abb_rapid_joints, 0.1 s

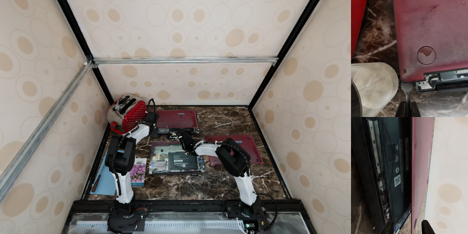R joints 45 125 74 14 39 -66, 455 -5 65, 88 -2 -47, 47 0 88, 32. L joints -13 113 76 -27 -12 1, 456 233 54, 47 11 -88, -15 -97 -20, 6. Camera -105 66 907, 63 0 -77, 0 -100 0
T_ROB_R: MoveAbsJ [45.0,124.7,74.0,13.7,39.0,-65.5], vmax, fine, tool0;
T_ROB_R: g_MoveTo 32.5;
T_ROB_L: MoveAbsJ [-12.7,113.0,76.4,-27.3,-12.2,1.1], vmax, fine, tool0;
T_ROB_L: g_MoveTo 5.6;

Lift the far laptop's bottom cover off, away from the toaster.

T_ROB_R: g_MoveTo 33.6;
T_ROB_L: MoveAbsJ [-13.3,113.6,77.9,-29.7,-12.3,-0.1], vmax, fine, tool0;
T_ROB_L: g_MoveTo 0.0;
